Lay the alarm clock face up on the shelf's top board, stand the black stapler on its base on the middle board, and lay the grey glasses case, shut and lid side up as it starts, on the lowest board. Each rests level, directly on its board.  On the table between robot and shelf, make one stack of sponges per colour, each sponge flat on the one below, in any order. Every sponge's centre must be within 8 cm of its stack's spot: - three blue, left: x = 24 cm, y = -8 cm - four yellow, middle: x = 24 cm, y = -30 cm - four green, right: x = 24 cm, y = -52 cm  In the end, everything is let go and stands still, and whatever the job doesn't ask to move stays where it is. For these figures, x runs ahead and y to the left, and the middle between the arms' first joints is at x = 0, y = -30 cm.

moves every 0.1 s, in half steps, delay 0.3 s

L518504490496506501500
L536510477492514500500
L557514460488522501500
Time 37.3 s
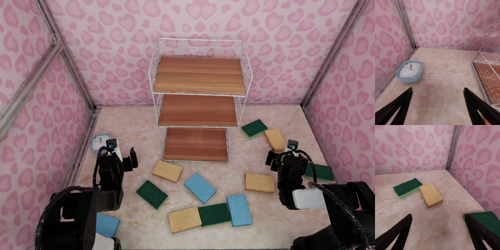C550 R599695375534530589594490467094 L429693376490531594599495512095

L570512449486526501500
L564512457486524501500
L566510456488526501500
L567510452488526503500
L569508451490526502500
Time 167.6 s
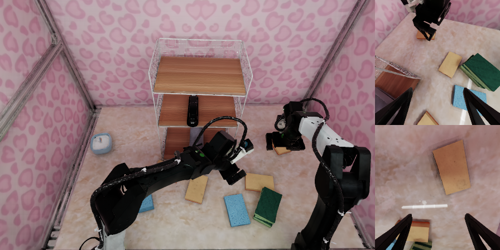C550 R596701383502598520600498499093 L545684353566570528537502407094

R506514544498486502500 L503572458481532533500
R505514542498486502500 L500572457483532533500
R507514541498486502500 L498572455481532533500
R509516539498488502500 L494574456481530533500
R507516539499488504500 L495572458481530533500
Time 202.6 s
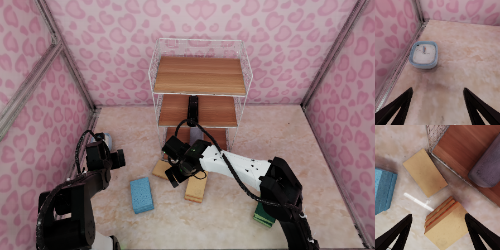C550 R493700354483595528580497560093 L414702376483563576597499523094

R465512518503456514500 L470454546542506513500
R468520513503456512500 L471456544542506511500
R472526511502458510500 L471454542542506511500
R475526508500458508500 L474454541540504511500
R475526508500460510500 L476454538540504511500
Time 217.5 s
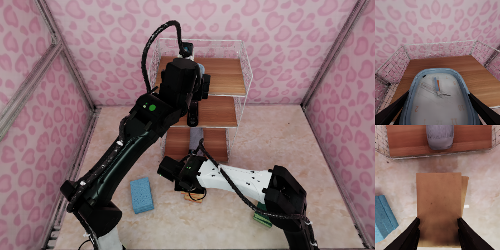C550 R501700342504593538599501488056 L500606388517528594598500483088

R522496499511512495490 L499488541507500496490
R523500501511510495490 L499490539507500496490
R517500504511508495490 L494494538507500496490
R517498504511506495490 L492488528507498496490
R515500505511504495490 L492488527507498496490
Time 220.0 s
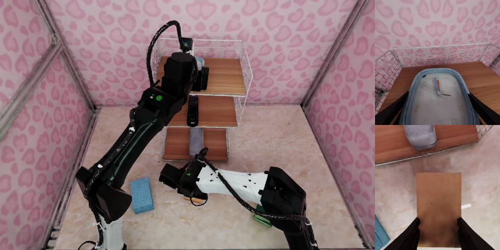C550 R505705341511590541597499476056 L500610402519525595598499481088

R498492500
R498492500
R498494500
R496494501
R496496501
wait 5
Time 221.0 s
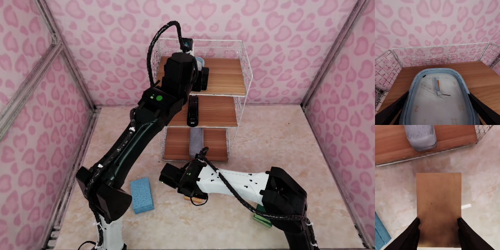C550 R505704341511590542597499476056 L500610403519525595598499481088

hold
hold
R500500498498500500539 L500498498498500500514
R500498498498500500539 L499498496498500500507
R500500498498500500533 L494494483497498503507
R500504498 L491492469493498504500
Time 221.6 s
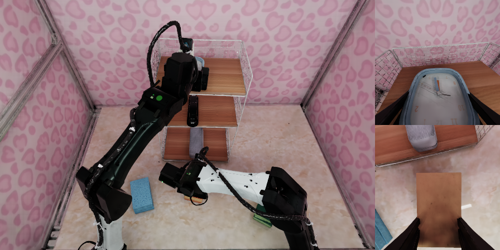C550 R505704341510590542597500476058 L500610403519525595598499481088

R502506498 L492484455491498504500
R502506498 L493474442489498507500
R502506498 L495468442489498507500
R502506498 L498468445491500504500
R502506498 L500478457491498504500
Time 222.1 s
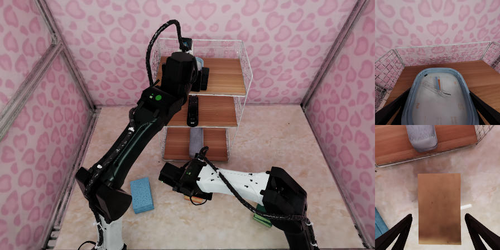C550 R505703342510590542597500476093 L499610401517526595598500482094

R503506497 L508494465487498505500
R507500496498500498500 L515490468492498502500
R511496493497500497500 L517484465497500497500
R511488495 L509494461498500498500
R509480496 L505492460499502496500
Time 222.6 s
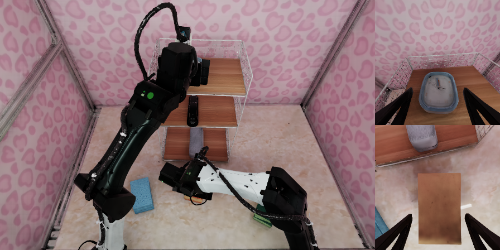C550 R505703341510590542597500476093 L499597394516523596599499484094

R507474496 L496500454
R504468499 L486494448
R504462499500500498500 L482490447505502495500
R505458497 L481486451506502492500
R507454496497500497500 L484494458505502493500
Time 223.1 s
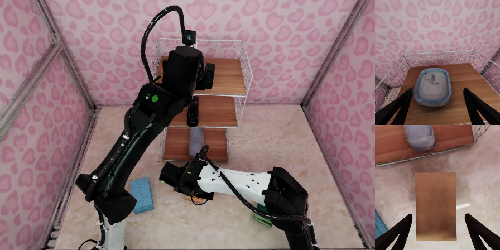C550 R506702341511591541597498476093 L501600390516525595599500484094

R509450496 L487504462503504495500
R507448496 L490508465
R505450497 L492508467
R505462497 L495496470503504495500
R505468497500500498500 L497494470503504495500
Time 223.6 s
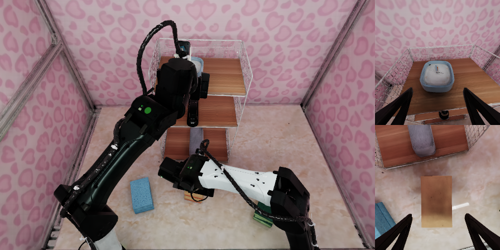C550 R506694341512591540597498476093 L497603385516525596599500484094

R505476497 L497494470
R502476500 L495500470500504498500
R500478500502500502500 L496496474
R498482500 L494496475
R498486500 L494502475498504498500
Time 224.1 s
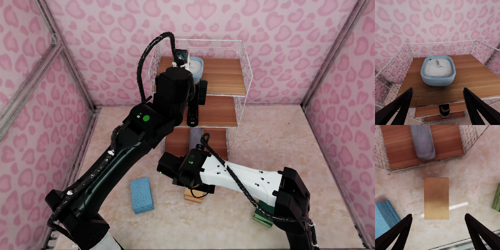C550 R506688341512591540597498476093 L496607382517525595599499483094

R496484501502500502500 L494506473
R495484503 L496502474
R496492501 L497496476
R498494500 L499492478
R498494500 L499488480
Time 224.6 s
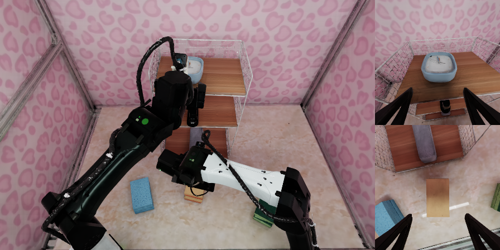C550 R505685341510591541597500476093 L496609381516526595599500483094

R498494500 L499490478
R498494500 L499490478
R498494500 L500492482
L501496487
L503506495
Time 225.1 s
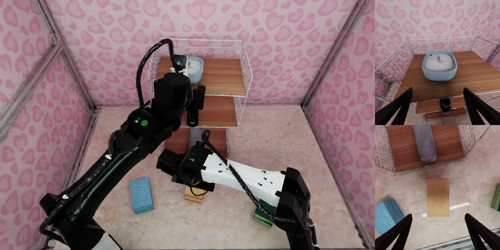C550 R505684341510591541597500476093 L495609380517525595598500483094

L504512499495500503500
L502510500
L502508502
L501502504
L503498503
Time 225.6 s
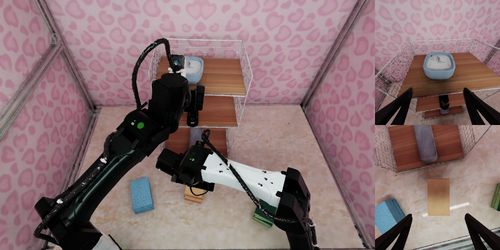C550 R505684341510591541597500476093 L495607378518525595598498482094

L503498503
L503498505
L503504505
L503504505
L501504504
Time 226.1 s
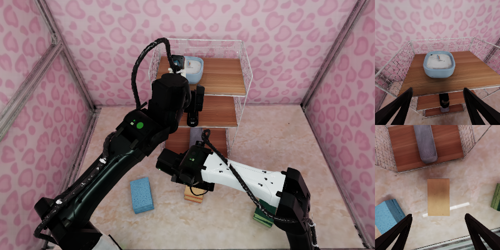C550 R505684341510591541597500476093 L495607378518526595598499482094

L500500502
hold
hold
hold
hold
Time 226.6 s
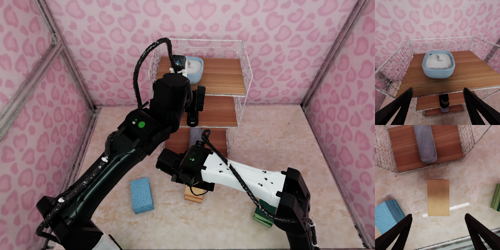C550 R505683341510590542597500476093 L495608378518526595598499482094

hold
hold
hold
hold
hold
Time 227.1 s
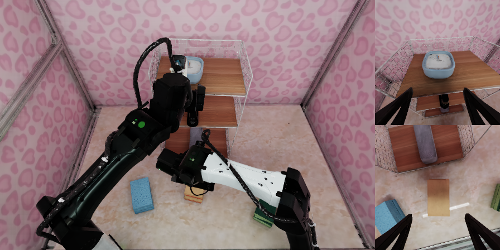C550 R505683341510590542597500476093 L495608378518526595598499482094

hold
hold
hold
hold
hold
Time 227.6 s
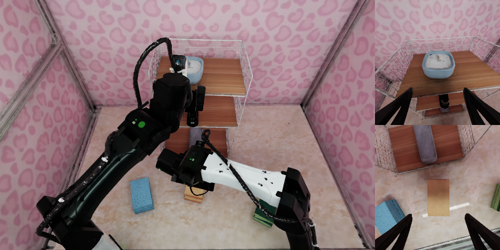C550 R505683341510590542597500476093 L495608378518526595598499482094

done
